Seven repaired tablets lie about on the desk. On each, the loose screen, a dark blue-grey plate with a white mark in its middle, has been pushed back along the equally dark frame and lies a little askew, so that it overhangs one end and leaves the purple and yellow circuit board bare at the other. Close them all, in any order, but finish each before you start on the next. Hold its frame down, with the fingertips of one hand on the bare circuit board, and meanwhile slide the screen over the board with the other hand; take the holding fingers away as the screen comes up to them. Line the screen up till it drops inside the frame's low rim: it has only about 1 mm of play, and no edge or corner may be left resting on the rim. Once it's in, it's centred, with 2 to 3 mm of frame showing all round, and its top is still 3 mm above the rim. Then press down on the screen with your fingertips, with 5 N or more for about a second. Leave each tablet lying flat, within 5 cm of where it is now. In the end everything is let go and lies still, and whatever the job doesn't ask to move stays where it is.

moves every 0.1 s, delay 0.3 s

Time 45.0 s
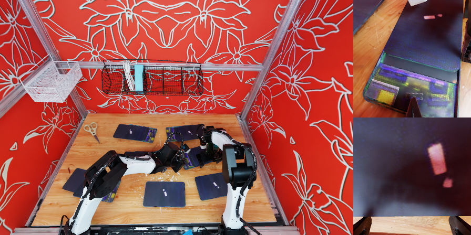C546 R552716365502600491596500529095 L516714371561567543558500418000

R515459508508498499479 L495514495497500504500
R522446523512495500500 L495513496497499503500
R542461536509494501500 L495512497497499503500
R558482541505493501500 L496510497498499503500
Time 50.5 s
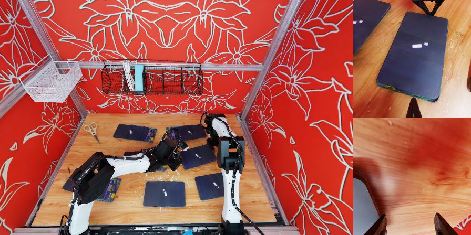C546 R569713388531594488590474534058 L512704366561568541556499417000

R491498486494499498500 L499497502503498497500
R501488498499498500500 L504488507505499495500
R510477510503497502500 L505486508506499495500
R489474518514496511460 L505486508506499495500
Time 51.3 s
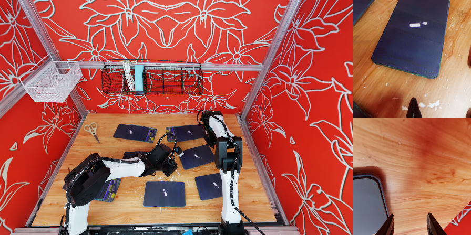C546 R565709391532595495590472533029 L506708361559571539556498417000

R425464501549494538500 L501492503
R446480500536496528500 L500494501
R465493498524498518500 L500496500
R483507505512500509500 L500498500
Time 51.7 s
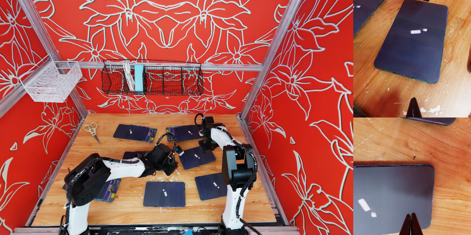C546 R548706383501597523595491531000 L507707362561568541556499417000

R494520502504500503500
R499516503502500501500
R501516501501500500500
R503514491497501499500
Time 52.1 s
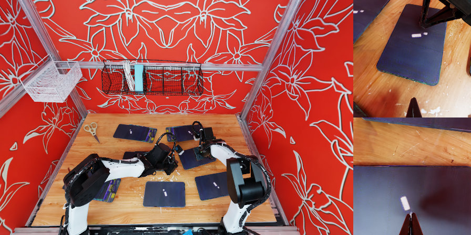C546 R537709378484591539594503533000 L507706363562567542557499418000

R505512484494501498500
R507516481492502496500
R508522476489502494500
R511534466484502492500
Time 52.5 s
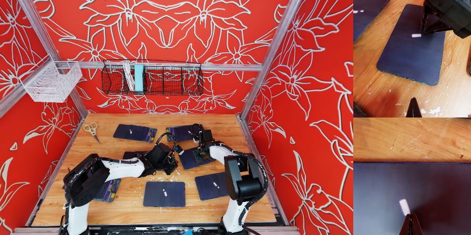C546 R537714377484592536594503533000 L507706363562567542557499418000

R514545456479502491500
R514546456479501491500
R513546457479501492500
R513545457480501492500
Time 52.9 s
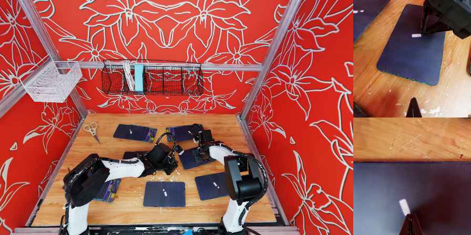C546 R537714377485592536595503532000 L507706363562567542557499418000

R513545457480501492500
R513545457480501492500
R513545457480501492500
R513545457480501492500
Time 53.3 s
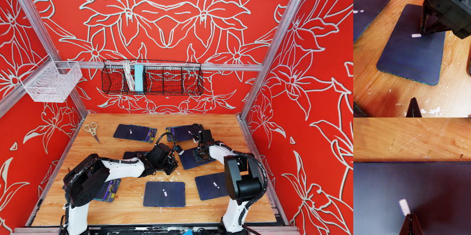C546 R537714378485592536595502532000 L507706363561567542557499418000

R513545457480501492500
R513545459481501493500
R512544460481501493500
R504500492499501498500
R496456523516500503500
R498452515513500502500
R501448508510500501500
R507471493503500499500
R512501478496500497500
R512513479494500497500
R509511483496500497500
R507500494
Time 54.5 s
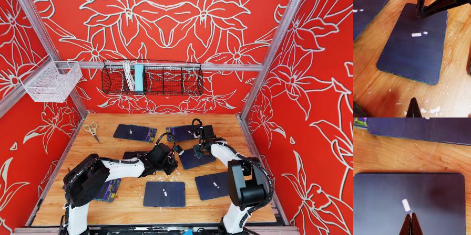C546 R537704379484590542595502532000 L507706363561567542557499418000

R507497498
R507497498
R507497498
R506497499
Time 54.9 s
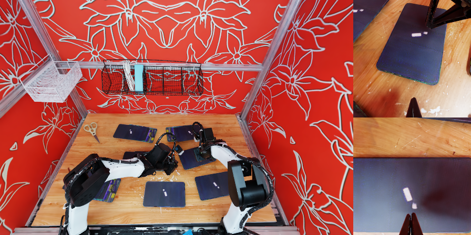C546 R538708375485592536595502532000 L507706363561567542557499418000

R505495501503500499500
R502494503503500499500
R501496503
R500498503
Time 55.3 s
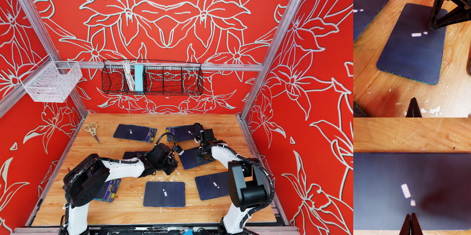C546 R539708374486592536595501533000 L507706363561567542557499418000

R500499503
hold
hold
hold
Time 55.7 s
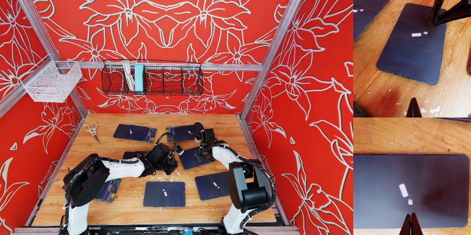C546 R540707374487592537595500533000 L507706363561567542557499418000

hold
R497490506501502500500 L502490511501500499500
R495480512501503500500 L504480522503499497500
R493482516497505499540 L498483538502497498500
R491488517493507498540 L489497548500495500500
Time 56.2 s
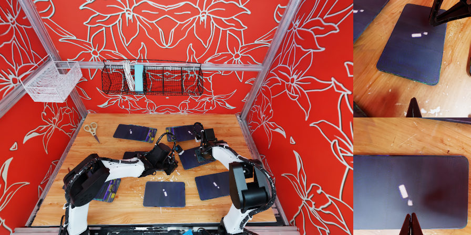C546 R540707374487592538595500533000 L507705363561567542557499418000

R486503516485508497540 L481514557497493503500
R483514513479509496540 L477526560495492505500
R482514515477510496540 L476527562494490505500
R482510515477510495530 L476521564495489504500
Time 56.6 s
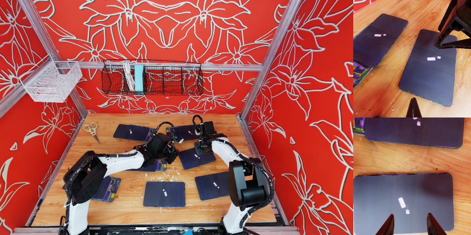C546 R537699383489591539596499528046 L506695380561560551563501423000

R482508515478510495514 L476516566495487503500
R481509515479509495506 L473516569495485503500
R483513514483507496500 L477517559496486502500
R485517512486506497500 L481519547497489502500
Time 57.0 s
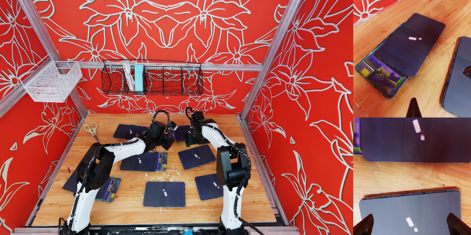C546 R532700394494596528598500522093 L500697400554562556572500430000

R489523511492504498500 L490524530499493500500
R490526514497503500500 L498525523502496499500
R494538499494502499500 L497543507498498501500
R497545491491501498500 L496556498495499502500
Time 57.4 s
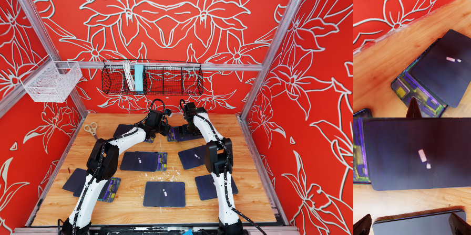C546 R525700406496597522599500516095 L493695421546560565581501441000

R500542485490500498500 L500554490493502503500
R502538482488500499500 L504552485492504504500
R501528485491500500500 L505540488494504503500
R499521490493500500500 L503530490496503502500
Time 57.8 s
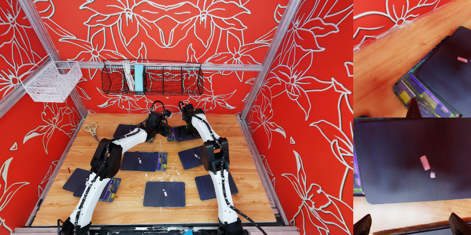C546 R525707407497598519599500515095 L493703423545561565582501442000

R498517490494499500500 L502526492496503502500
R497514492495499500500 L502525492497503501500
R498514492495500500500 L502523493497503501500
R498514492494500500500 L502523493497503501500
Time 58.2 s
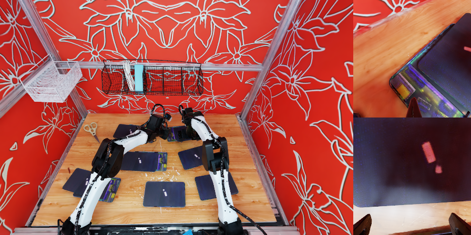C546 R526712405498599515599500515095 L492708422544564563582500442000

R499513492495500500500 L502520494497502501500
R499510493495500500500 L502515496
R499505495497500500500 L502508498
R500501497 L502502499
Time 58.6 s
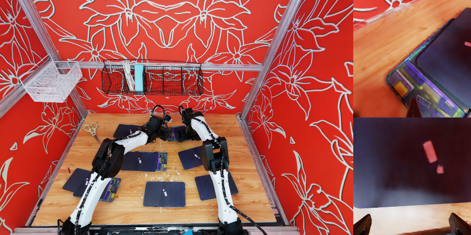C546 R525714404498599513599500515095 L492712421545565561581499441000

hold
hold
hold
R500498501
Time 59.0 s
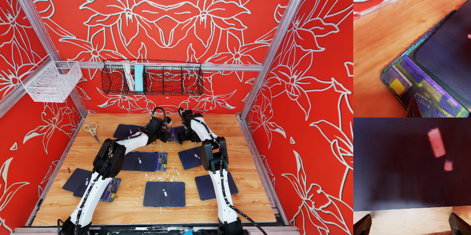C546 R525716403498599510599501515095 L492714420545566560581499441000

R500498502
R500498502
R499498502
hold
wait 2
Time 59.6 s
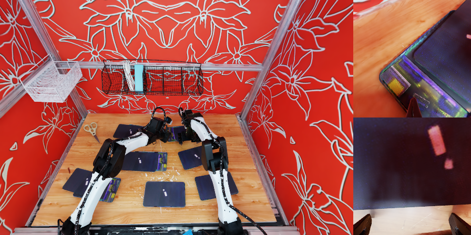C546 R525716403498599510599501515095 L493714420545566560580499441000

hold
R500499506503500500500 L497507496498500502500
R499498512505500500500 L495514493495500504500
R500497518508500499500 L495516492494500504500
R500496521510500499500 L494519490494500504500
R500497521510500499500 L493521489493500505500
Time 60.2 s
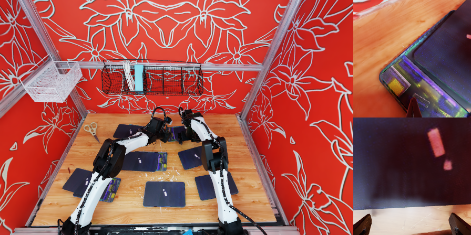C546 R525716403498599511599501515095 L493714420545566560580499440000

R500498520510500499500 L493524488492500505500
R501498518508503500500 L492526487491500506500
R501499516507506500500 L491529486491500506500
R502500510504506500500 L491531485490500507500
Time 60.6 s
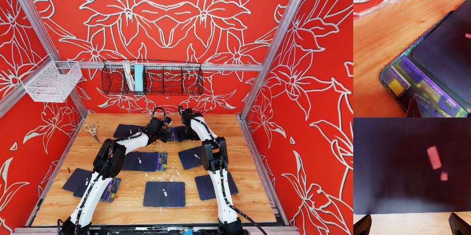C546 R524715407497598517599501515095 L493714420545566560580499440000

R502501505503505500500 L490533484490500507500
R502504492496503500500 L492529487491500506500
R502506478490502500500 L493526489493500505500
R502488479494501500460 L494522491494500504500
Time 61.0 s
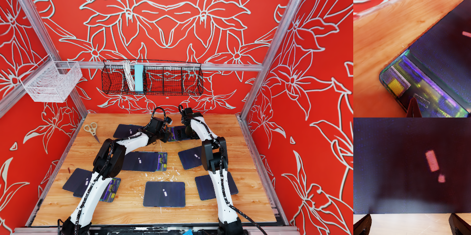C546 R524714409496598520599501513095 L493714420545566560580499440000

R501469484499500501460 L496519493495500503500
R508451498505497502460 L496517494496500503500
R515434509510495504460 L497515495496500503500
R531448523513492504460 L497514496497500502500
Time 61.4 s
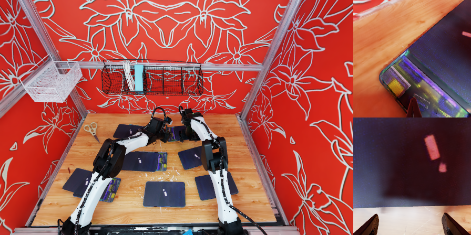C546 R525715405497599514599501511067 L493714420545566560580499440000

R549469533513490502472 L497512496497500502500
R565485541515487501489 L498510497497500502500
R570490552520484500500 L498509497498500502500
R561493555523482500500 L498507498
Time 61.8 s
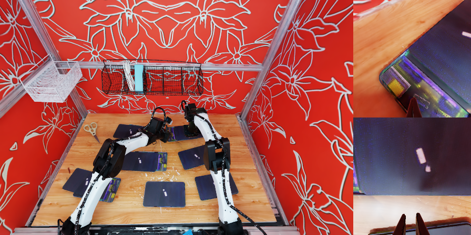C546 R529705409494598519599503515006 L493714420545565561580499440000

R552496554523482500500 L499505499499500501500
R531498545520484500500 L499504499
R516497538518487501500 L499502500
R501512520510490501500 L500500500500500500500
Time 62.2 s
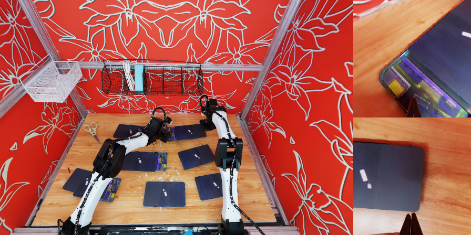C546 R553703421491594533597501524000 L493714420545565561580500440000

R495526508503493502500 L500499501
R493532498498497501500 L500500500
R493528493496499500500 L499500499499500501500
R494516497
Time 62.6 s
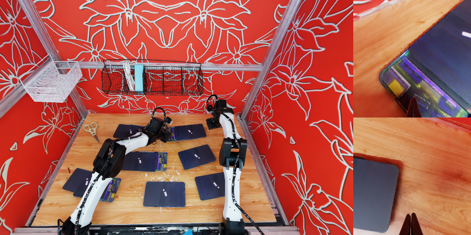C546 R561706429487590542594499533000 L493714420545565561580500440000

R494506501
R495501504
R496501504
R497502503
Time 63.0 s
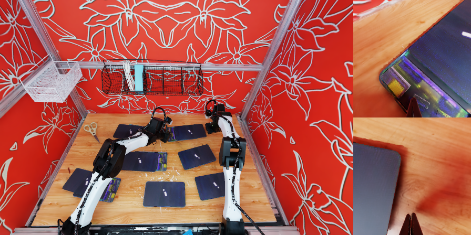C546 R560713426485592536594501534000 L493714420545565561580500440000

R497502503
R497501502
R498498502
R499497502
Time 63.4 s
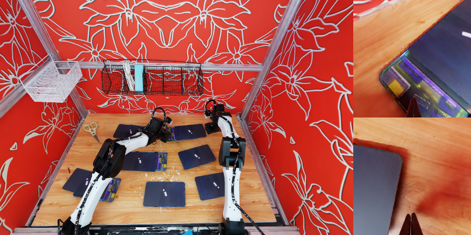C546 R560714427485592537594501534000 L493714420545565561580500440000

R501495502
R502495501
R501495501
R501495501
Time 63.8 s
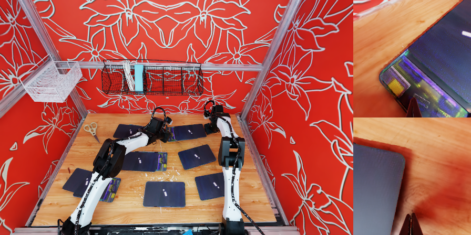C546 R559715427486592537594501535000 L493714420545566560580500440000

R498497498498502498500 L495519491494499504500
R496499495497503495500 L489537483489499508500
R492500494496503493500 L485550477486499510500
R488501494496502492500 L482562472483499512500
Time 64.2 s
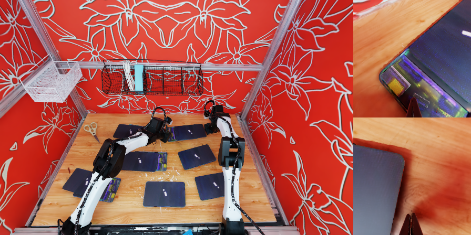C546 R559715427486592538594500534000 L493714420545566560580500440000

R487500495497501492500 L483562473483499511500
R489499496498501492500 L484560474484499511500
R491498497499501492500 L484559474484499510500
R491498496499501493500 L484559474484499510500
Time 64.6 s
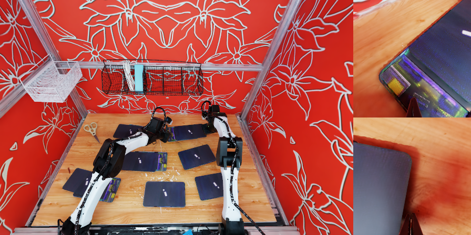C546 R555716426493593535594494533000 L493714420545566560580500440000

R489498496498501493500 L488542481489499508500
R487498496498501493500 L493525488494499505500
R487498495499501494500 L500486501502499499500
R488499496499500494500 L507449513510500494500
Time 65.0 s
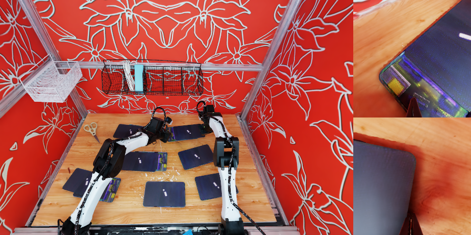C546 R552716426501594535594487532000 L493714420545566560580500440000

R490501495499500494500 L507437512510500493500
R491500496499501494500 L508425511511501492500
R491500495499501494500 L506422510511500492500
R489500495499501494500 L504421507511500493500
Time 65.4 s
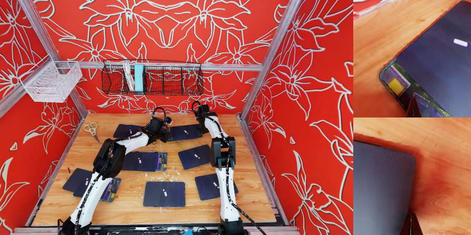C546 R548715425505593536593483532000 L493714420544567560580500440000

R488500495499501494500 L497427502512501492500
R487499495499501494500 L491433498514501491500
R487499494500501494500 L487438492514501491500
R487499494500500494500 L487440491514502491500
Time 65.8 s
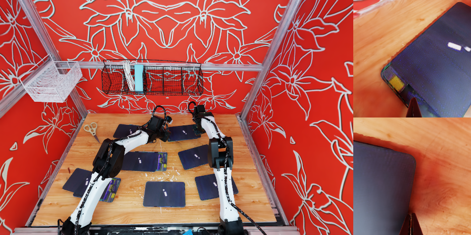C546 R545715425511593536592477532000 L492712419543569558580500440000

R487500495499500496500 L491461492510501493500
R486500495 L492482493506500496500
R488500494 L497480501507499495500
R487501493498499500500 L500472508509499494500
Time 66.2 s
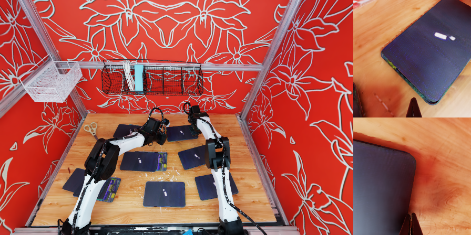C546 R541714424516591537590471532000 L487711409543572555579499439000

R496487501500497502500 L504459515512499493500
R506472508503497504500 L505459515511499493500
R489457507507499511500 L504459514511499493500
R472448503510501516500 L504459515511499493500
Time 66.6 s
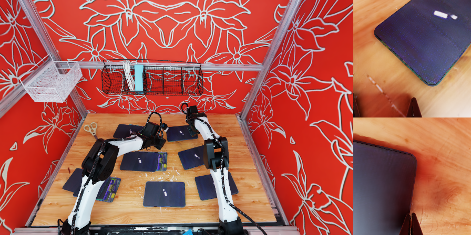C546 R540714424519591538590468530000 L485716406541575552579499439000

R456456502512506523500 L504460514511499493500
R444461505516509529500 L503464512510499494500
R437476502515509530500 L502474509507499495500
R436487499513508529500 L500490505503499498500
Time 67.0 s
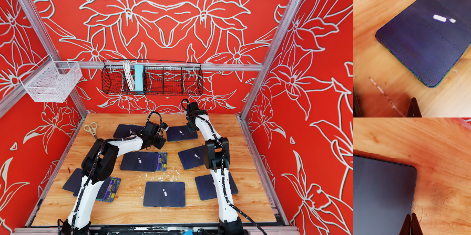C546 R536706426510590543593476529000 L485714407542573554579499439000

R453494499509506522500 L499503502
R469495502508504516500 L499509499
R486492505507502509500 L499508499
R494491505506501505500 L499508499
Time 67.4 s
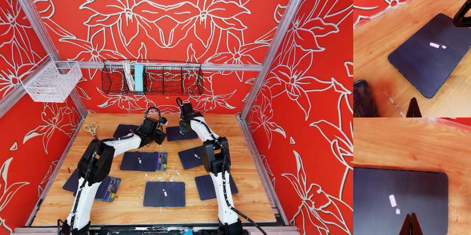C546 R517704422491586550598498519000 L486704410546565561580500440000

R498489506505501503500 L499508499
R500489505504500502500 L499508499
R502504497498500501500 L499508499
R505519488492500499500 L499508499
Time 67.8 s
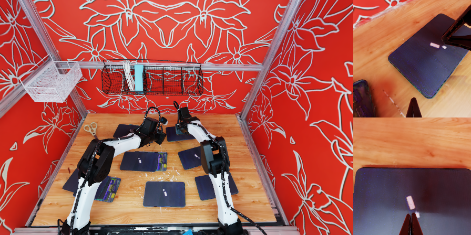C546 R514707422488585552598503517000 L486704410546565561580500440000

R506534484488501497500 L500507499
R506548480485501495500 L500507499
R508560475483500495500 L500506500
R508567470480500495500 L500505500
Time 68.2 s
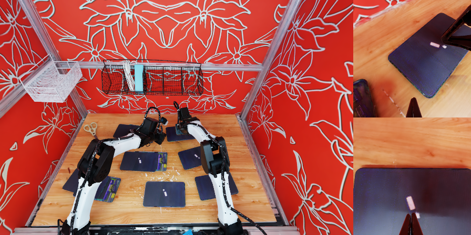C546 R514708421488585551598503517000 L486704410546565560580500440000

R511568465479500495500 L500502500
R514583456474500493500
R514582457475500493500 L501497501
R515581459475500493500 L501497501
